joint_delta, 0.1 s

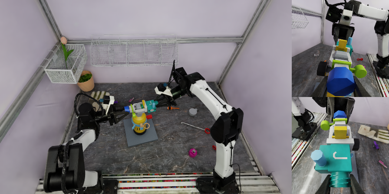R joints 23 118 118 -74 -57 -73, 348 -4 265, -19 84 -51, 97 23 2, 33. L joints 4 80 34 49 78 -12, 307 161 262, 26 -97 1, -95 -26 17, 38. Camera -110 67 878, 63 -2 -77, -2 -100 0

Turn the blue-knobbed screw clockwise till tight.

R504501497509495502467 L498509502517504685462
